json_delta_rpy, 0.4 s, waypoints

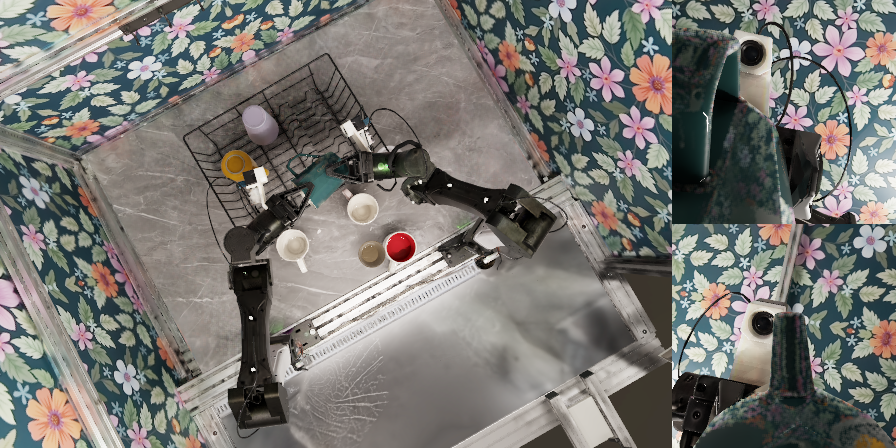R 325 -21 286, 36 91 18, 22 10 -97, 94. L 309 38 323, 26 -97 -3, -2 -4 100, 7. Camera 170 44 1216, 5 -2 -100, -48 -87 0

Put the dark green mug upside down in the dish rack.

{"right": {"position": {"x": 3.9, "y": 7.4, "z": -1.3}, "rotation": {"roll": -0.6, "pitch": 0.6, "yaw": 0.3}, "grip": 0.54}, "left": {"position": {"x": 0.1, "y": -0.1, "z": -0.1}, "rotation": {"roll": 0.0, "pitch": -0.1, "yaw": 0.2}, "grip": 0.00}}
